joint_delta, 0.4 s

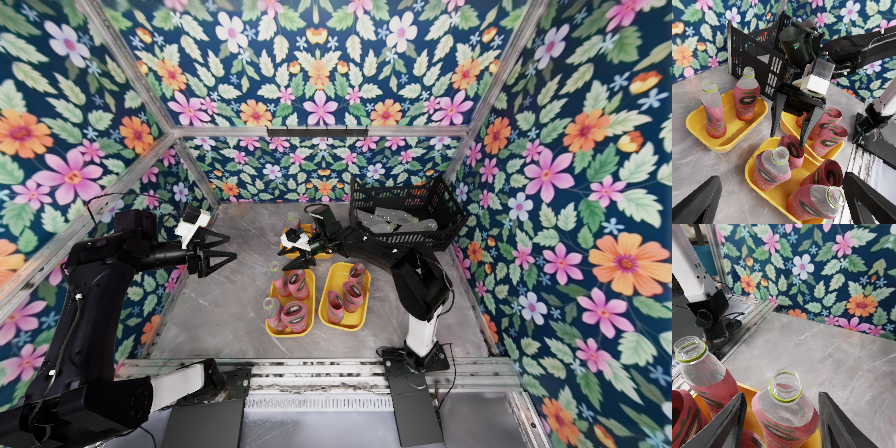R joints 35 106 77 -7 -66 -36, 285 78 222, -26 93 -25, 96 27 1, 53. L joints 12 75 83 -75 65 49, 272 201 340, 32 -85 -41, -85 -45 27, 85. Camera -56 -50 803, 63 -7 -78, -11 -99 0

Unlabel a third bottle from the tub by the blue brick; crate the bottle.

R547539475629559580501 L466529532561494456501
